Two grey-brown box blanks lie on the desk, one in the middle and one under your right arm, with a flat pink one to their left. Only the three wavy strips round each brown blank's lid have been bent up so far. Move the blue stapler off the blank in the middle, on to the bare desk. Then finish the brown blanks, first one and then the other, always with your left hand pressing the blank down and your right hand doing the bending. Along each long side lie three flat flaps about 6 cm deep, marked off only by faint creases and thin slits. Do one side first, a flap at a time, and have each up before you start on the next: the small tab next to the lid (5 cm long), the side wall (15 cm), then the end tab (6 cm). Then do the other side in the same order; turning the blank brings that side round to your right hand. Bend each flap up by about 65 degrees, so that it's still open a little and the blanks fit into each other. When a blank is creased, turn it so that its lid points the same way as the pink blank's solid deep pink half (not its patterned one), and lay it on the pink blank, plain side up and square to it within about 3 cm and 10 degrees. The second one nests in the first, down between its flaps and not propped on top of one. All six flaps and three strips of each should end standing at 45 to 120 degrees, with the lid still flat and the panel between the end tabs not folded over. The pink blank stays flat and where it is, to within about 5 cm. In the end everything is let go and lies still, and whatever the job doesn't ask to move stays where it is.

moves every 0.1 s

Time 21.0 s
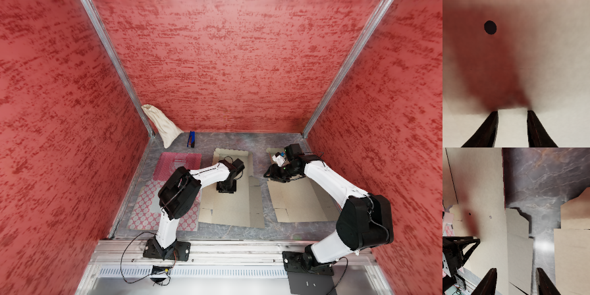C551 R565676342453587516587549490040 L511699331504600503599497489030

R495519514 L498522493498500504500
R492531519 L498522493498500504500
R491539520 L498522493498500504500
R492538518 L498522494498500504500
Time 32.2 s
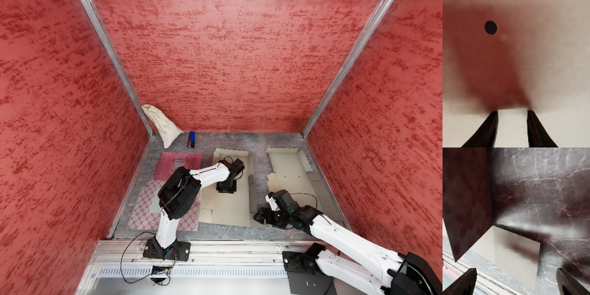C551 R552694293453588508587547490083 L511699331504600503599497490030

R496502505503501501500 L498522493497500504500
R496502505503501501500 L498522493498501504500
R497503504503501501500 L497522494498501504500
R497503503 L498522494498501504500
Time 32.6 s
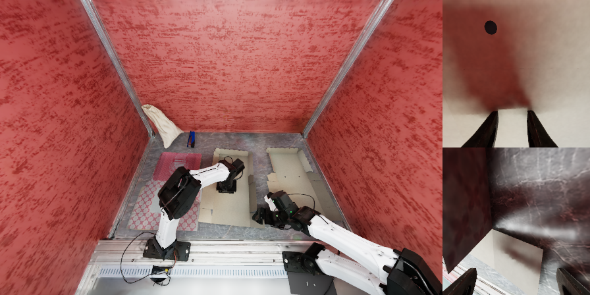C551 R551695294453588510587548490083 L511699331504600503599497490030

R498501503 L498522493497501504500
R498501502 L498522493497501504500
R498501502 L498522494498500504500
R498501502 L498522494498501504500
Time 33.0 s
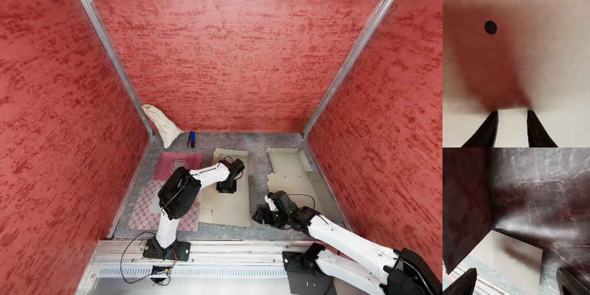C551 R551695294453588510587547489083 L511699331504600503599497490030

R498501502 L498522494498501504500
R498501502 L498522494498501504500
R498501502 L498522493497501504500
R498501502 L498522493497501504500
R498501502 L498522493498501504500
R496501502 L497522494498501504500
R495500502 L498522494498500504500
R491499501 L498522493497501504500
R486498501 L498522493497501504500
R481497500502498503500 L498522494498501504500
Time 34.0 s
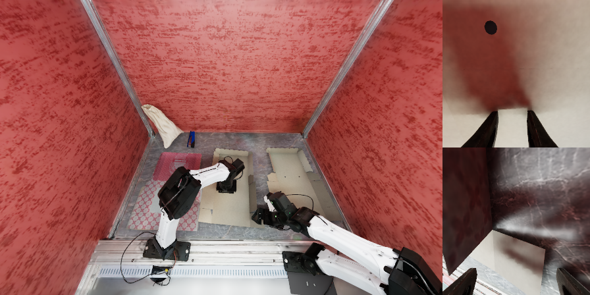C551 R550695294455589511588546490083 L511699331504600503599497490030

R477496500501499504500 L498522494498501504500
R476493501501500504500 L498522494498501504500
R500500500500500500500 L500500500500500500500
R500500500
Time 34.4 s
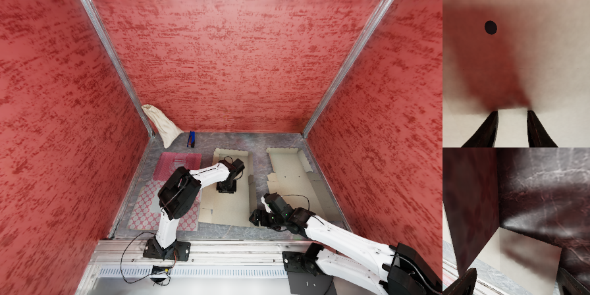C551 R547695293456589510589545491083 L511699331504600503599497490030

R505500501 L500500500
R504501500 L500499499
R504501500 L500498499
R504501500 L500497499
R504501500 L500496499
R504501500 L500495499
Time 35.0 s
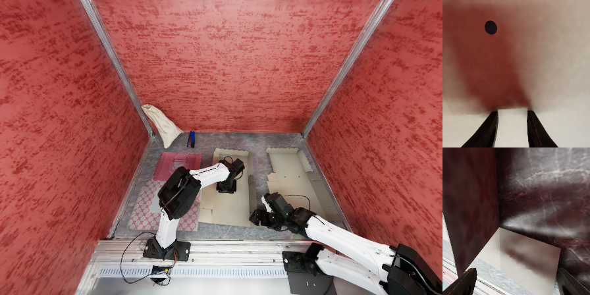C551 R547695293455589510588546491083 L511699331504600503599497490030

R504501500 L500494498
R504501500 L500494498
R503501500 L500493498
R503502500 L500492498
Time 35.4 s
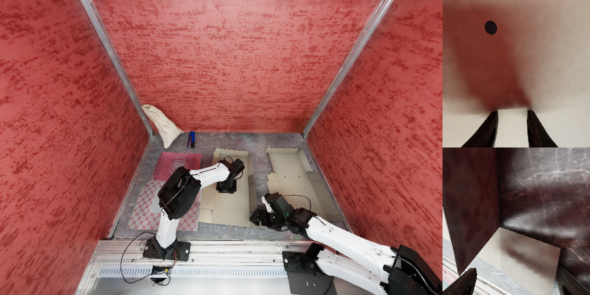C551 R547695293454588511588547491083 L511699331504600503599497490030

R503502500 L500492498
R502501502500500499500 L499504494499501503500
R501500504500499501500 L497516491498501505500
R501500504 L497515491498501505500
R500500502 L497515492498501504500
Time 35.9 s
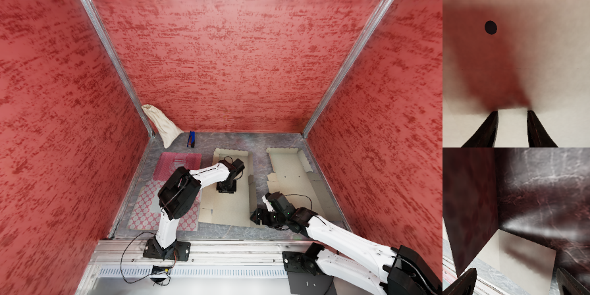C551 R548695294453588511588548491083 L511699331504600503599497490030

R492500500 L497515492498501504500
R486499499 L497515492498501504500
R482497499 L497515492498501504500
R478493500 L497514492498501504500
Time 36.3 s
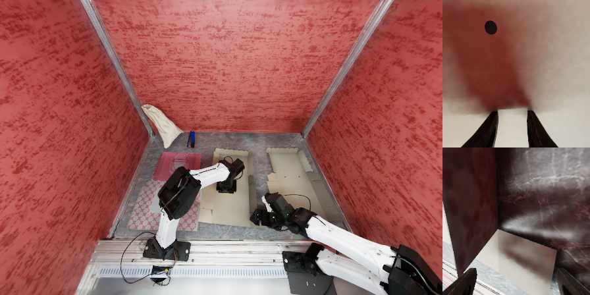C551 R548695293457589512589545492083 L511699331504600503599497490030

R476485501499501503500 L497514492498501504500
R473479501499500505500 L497515492497501504500
R472473501499500506500 L497515492498501504500
R472467504499501506500 L497514492498501504500
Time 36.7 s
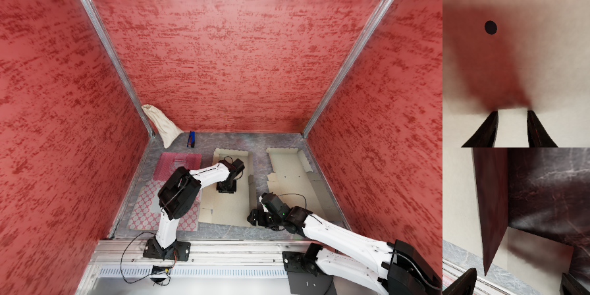C551 R545693293459591511590542492083 L511699331504600503599497490030

R470466504499501506500 L497514492498501504500
R465466504500500507500 L497515492497501504500
R465467504501499508500 L497514492498501504500
R465467504501499509500 L497515492498501504500
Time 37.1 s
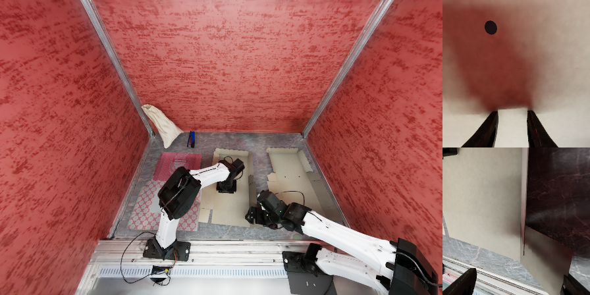C551 R541687293461592511591540491083 L511699331504600503599497490030

R471466504501499510500 L497515492498501504500
R482467502500500509500 L497514492498501504500
R495466500499500506500 L497515492498501504500
R502462499499499505500 L497515492498501504500
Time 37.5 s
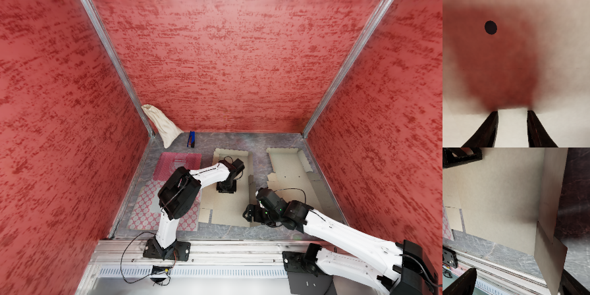C551 R538682294459590511590542492083 L511699331504600503599497490030

R504460501501496504460 L497509493498501504500
R504462501502492502460 L498503493498501504500
R501472500504486498475 L497489497498501503500
R497478501506482496495 L495474501498501502500
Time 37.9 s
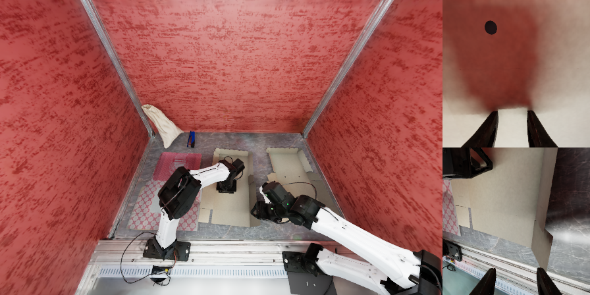C551 R542672296460591512591541498041 L511698331504600503599497490030

R495484500505485497500 L496473502
R493488502506485497500 L493464509500500498500
R492489505507484496500 L487458514501500495500
R491489507508484496500 L485455516501500493500
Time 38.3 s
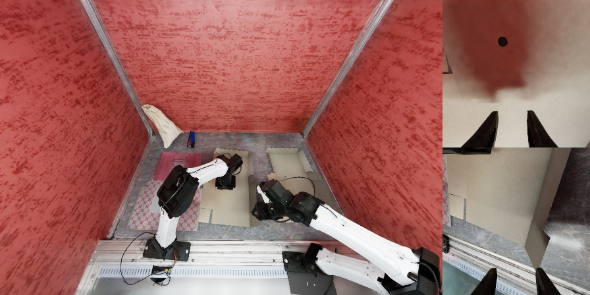C551 R543672296464593511593534513040 L509694335506600501599494491030

R490488509509484496500 L483452522503501488506
R490489508509483496500 L484453526505501484506
R489489507509483496500 L484458525505502483500
R488489507509482496500 L484464528506502482500
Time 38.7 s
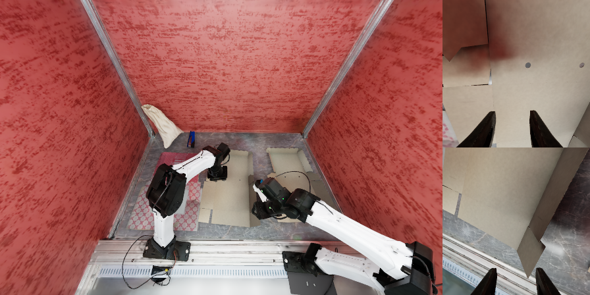C551 R543672298470595512592525529040 L502686344518598503598482496036

R488489507509482495500 L486470530507503480500
R488489507509483496500 L488473528507503481500
R488489508509483496500 L488476531507503480500
R489490508509482496500 L490478533508503479500
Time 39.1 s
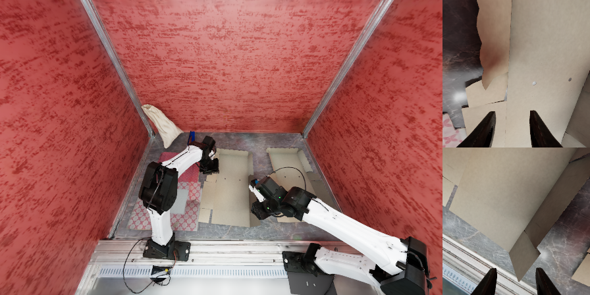C551 R543672300475596514589517543040 L495684353533594506594467498036

R488489508509483496500 L492481531508503480500
R487490508510482495500 L494491532508503480500
R487490508510481495500 L498500530506504481500
R488490507509483496500 L501503525505504484500
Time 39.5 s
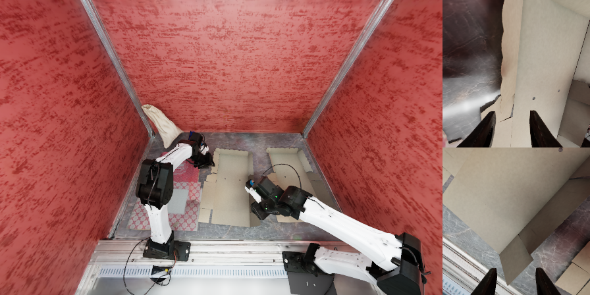C551 R543672303481596519580504559040 L489685365551585512586449498036

R488490508509482495500 L503503521505504486500
R487490509510482495500 L507498517506504488500
R486490508508484496500 L508495514506503491500
R486490509509482496500 L508493509505503494500
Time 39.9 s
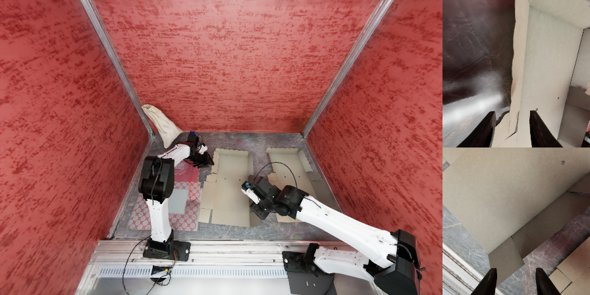C551 R543672305486596523570493571040 L489689370559580514581441496036

R486490510511480495500 L507492505504502496500
R485490511512477494500 L506491502503502497500
R484490512513476493500 L505492501502502498500
R483490514513475493500 L504491500502502498500
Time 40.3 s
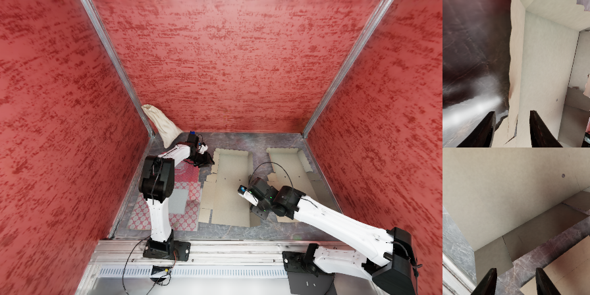C551 R543672307491596528552480583040 L489689371561578515579439495036

R482490515514475493500 L504491500
R482489514513477495500 L504492500
R482489513512479496500 L503493500
R483490510509484498500 L502493500
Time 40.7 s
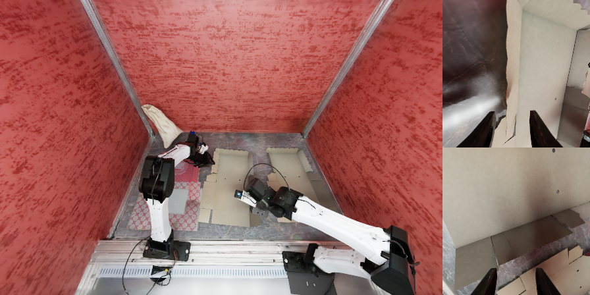C551 R542671310494593536531467589040 L490689370562577514579439494036

R484492508507488500500 L502493501
R484493505505493502500 L501494501
R485493503503495503500 L501494501
R485494501502497504500 L500494501
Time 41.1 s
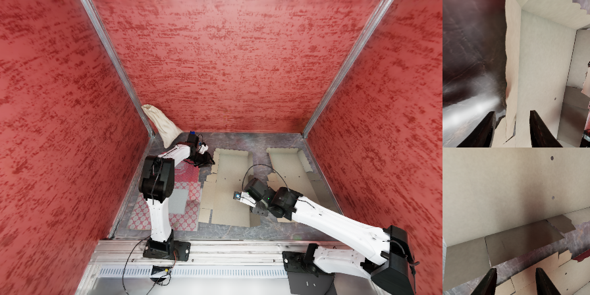C551 R542671311494592539524463590040 L490689370562577514578438493036

R486495501501498504500 L500494501
R486495501501498505500 L500494501
R487495501501499504500 L500495501
R490494501501499504500 L500496501
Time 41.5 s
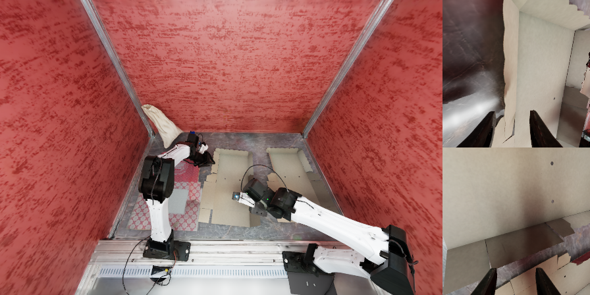C551 R540671311493591540522462590040 L490688371562577515578438493036

R492495501500500503500 L500497501
R495496501
R498498500
hold
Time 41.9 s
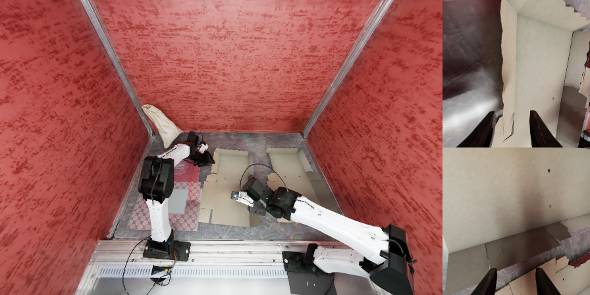C551 R538669312490591541522462590040 L490687371562577515578438493036

hold
hold
L504506499
L508510499
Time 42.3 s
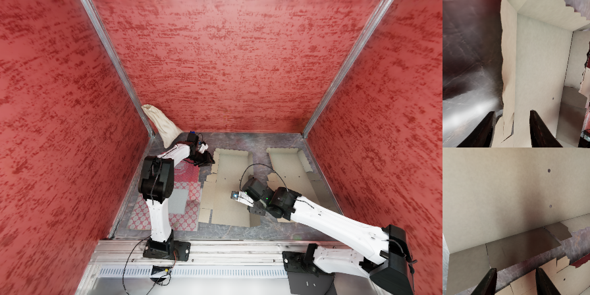C551 R538669312490591541523462590040 L490687371562577515578438492036

L511515499499501500500
L513520498
L513525497
L512530497497500501500
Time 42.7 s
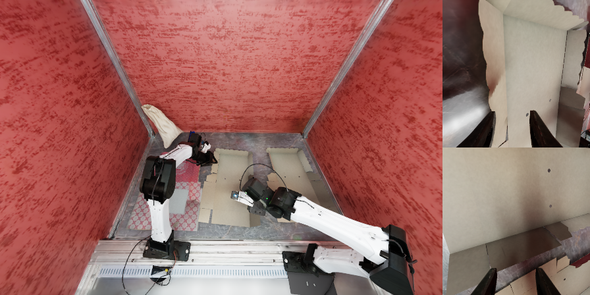C551 R538669312490591541523462590040 L494687371563576516577438489036

L507530496496499501489
L503528497496499502489
L499526497496498502494
L499524498496498502500
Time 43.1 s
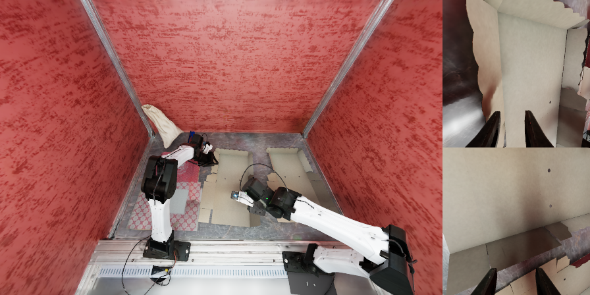C551 R538669312490591541523462590040 L496688371564575516577437488025

L499524497495498502500
L498524496495499502500
L498521496495499502475
L499514497497499502475
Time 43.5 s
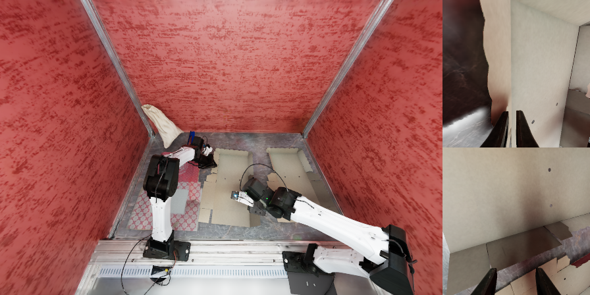C551 R538669312490591540523463590040 L496693370563577514578438491008

L500504500500500501493
hold
hold
hold
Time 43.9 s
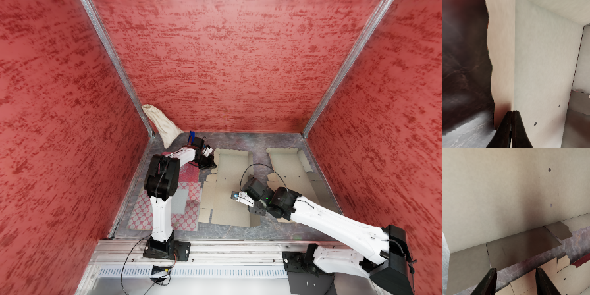C551 R538669312490591540523463590040 L496694370562577514578438492000

L499494499501499500500
L498489498502497501500
L494482496503492503500
L491472495506488504500
L484466494507483506500
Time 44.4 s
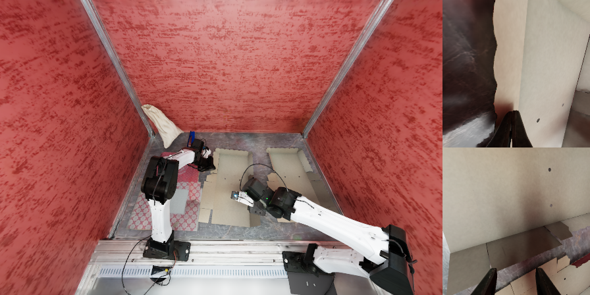C551 R538669312490591540523463590040 L494694367558580517581442497000

L480466495508479507500
L474475494506475508500
L470484491503473509500
L467489489501472509500
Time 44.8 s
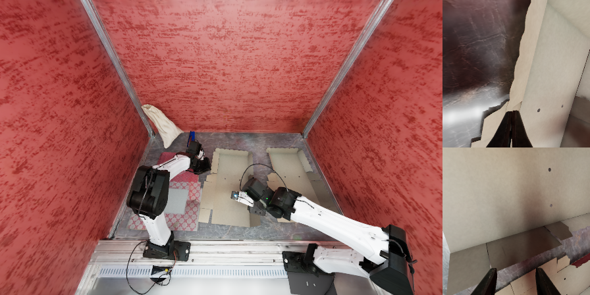C551 R538669312490591540523463590040 L486689362545584530585449514000

L466489487501472510500
L466488485501471509500
L466488483501471509500
L468489481500471509500
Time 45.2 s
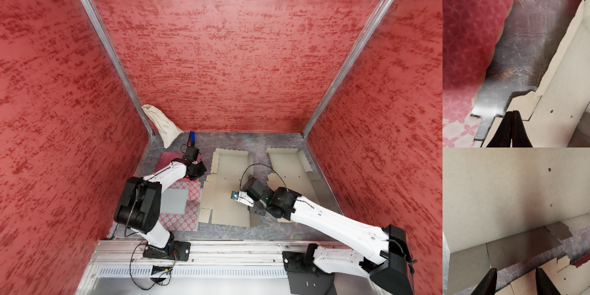C551 R538669312490591540523463590040 L477687355528588539583458537000

L469490479498471509500
L473492476496471509500
L475494473495470508500
L480496471495470508500
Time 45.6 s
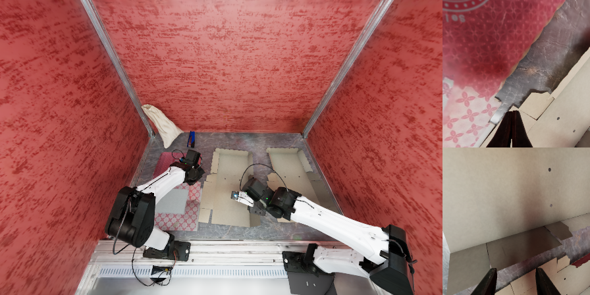C551 R538669312490591540523463590040 L472686349511591541574465558000

L483497470495469507500
L490496470496468506500
L494496470496467505500
L500500471497468503500
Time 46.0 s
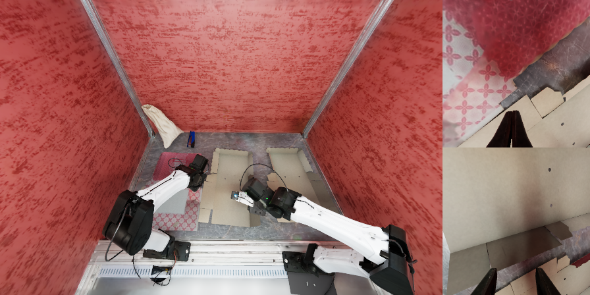C551 R538669312490591540523463590040 L473686340497593537558471577000

L502502476498470502500
L501502482500474502500
L500505486499479501500
L498506490499483501500
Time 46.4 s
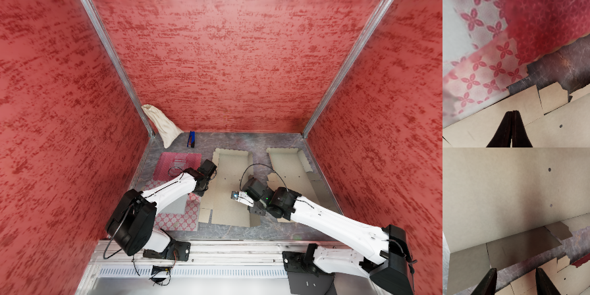C551 R538669312490591540523463590040 L477688335491593535540471587000

L498507492499486501500
L498506492499489502500
L498506493499490502500
L496505494499492503500
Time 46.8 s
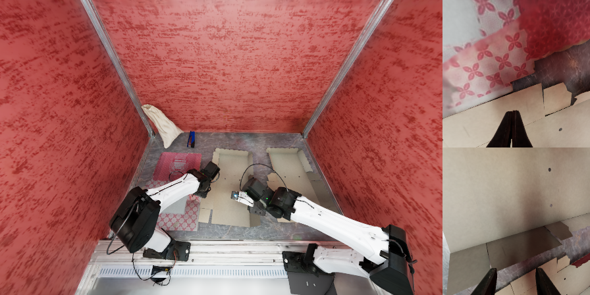C551 R538669312490591540523463590040 L479690334489594534531471591000

L496505495499493502500
L496506495499494502500
L496505496499495502500
L495504496499497503500
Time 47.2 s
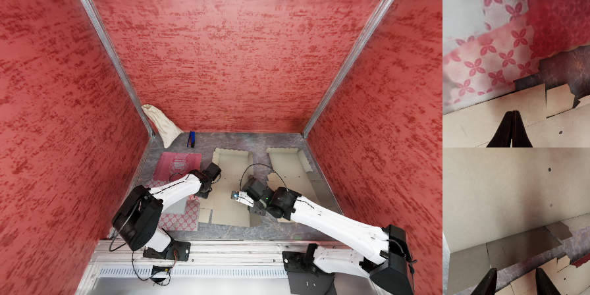C551 R538669312490591540523463590040 L480691333489594533527471592000

L494502497499498503500
L494501497499498503500
L493501497499499503500
L493501497499499503500
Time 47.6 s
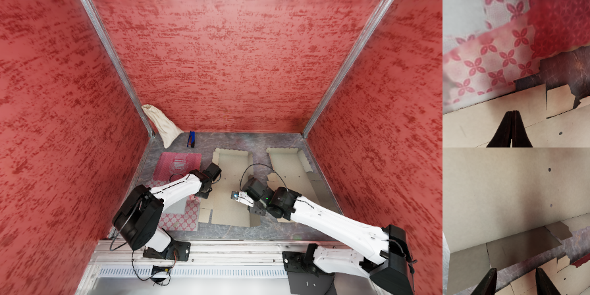C551 R538669312490591540523463590040 L480691333488594533526471592000

L494501496499499503500
L495501497
L496501498
L497501498
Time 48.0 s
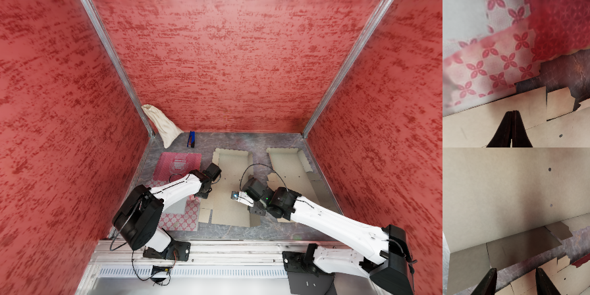C551 R538669312491591540523463590040 L479691333487593533526471592000

L498501498
L499501498
hold
hold
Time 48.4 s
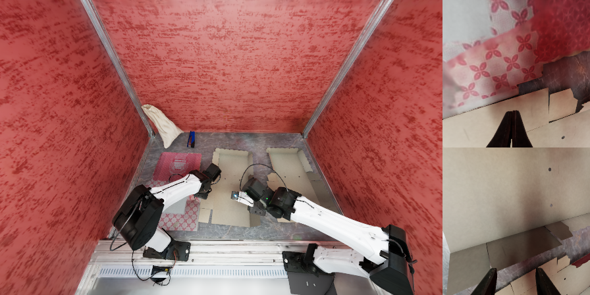C551 R538669312491591540523463590040 L478692333486594532526472592000

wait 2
L501497501500502499538
L501495502501504498538
L502491506502510497523
L504487510503515495500
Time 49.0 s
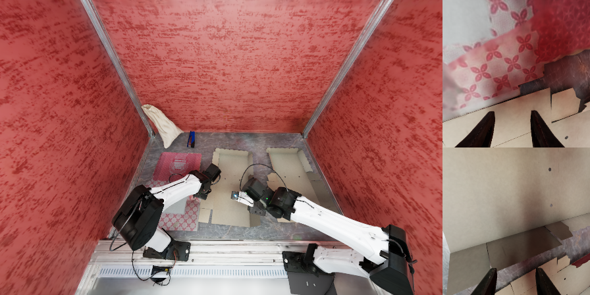C551 R538669312491591540523463590040 L478692332486594532529473592038

L506482518505521492500
L509480524507525489500
L512482528507528488500
L515485530508530488500
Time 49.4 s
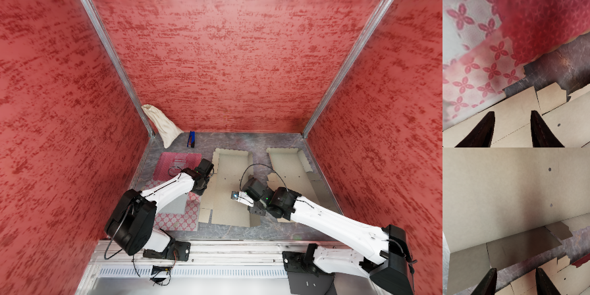C551 R538669312491591540523463590040 L477689338499594535544469584038

L517486532509532488500
L518486534510533487500
L519488535510533487500
L520489537510533487500
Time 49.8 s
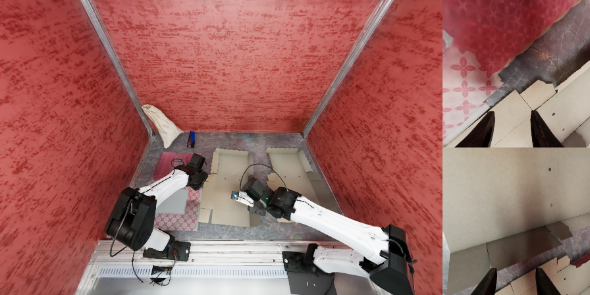C551 R538669312491591540523463590040 L478689344517592535561462570038

L522487539511533487500
L522485540513533486500
L522485539514533486500
L521486538514533486500
